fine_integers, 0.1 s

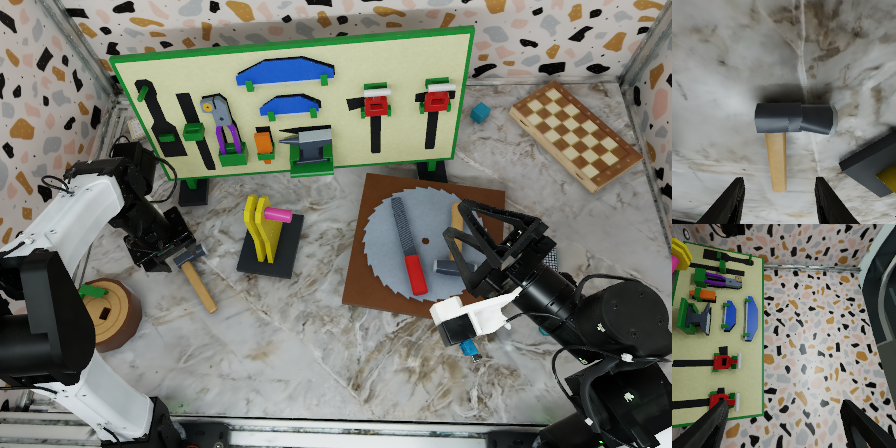R 235 -128 346, 69 72 10, -8 -6 100, 84. L 307 318 65, -7 -12 -99, 58 -82 5, 49. Camera -13 -21 860, 44 7 -90, 3 -100 -6
23476,-12757,34621,6544,16789,18347,8353,30659,31823,6462,29064,9179,-1631,4913

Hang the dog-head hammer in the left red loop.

23476,-12756,34614,6540,16780,18347,8351,30087,31838,6465,29052,9360,-2025,4866
